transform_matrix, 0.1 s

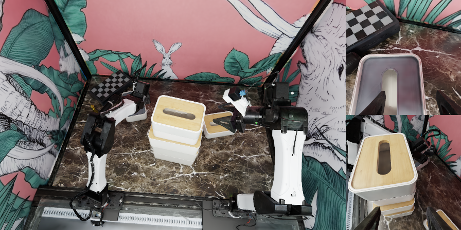R 261 -159 418, 27 84 -48, 94 -33 -4, 60. L 537 206 97, 68 21 -70, 29 -96 0, 70. Camera -94 -4 988, 51 1 -86, 6 -100 3
right matrix: 0.194 0.942 0.272 0.261 0.438 -0.332 0.835 -0.159 0.878 -0.043 -0.478 0.418; gripper: 0.060
left matrix: 0.673 0.294 0.679 0.537 0.204 -0.956 0.212 0.206 0.711 -0.004 -0.703 0.097; gripper: 0.070

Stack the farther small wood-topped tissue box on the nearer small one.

right matrix: 0.168 0.959 0.230 0.267 0.401 -0.279 0.872 -0.172 0.900 -0.054 -0.432 0.393
left matrix: 0.673 0.293 0.679 0.537 0.203 -0.956 0.211 0.206 0.711 -0.004 -0.703 0.097
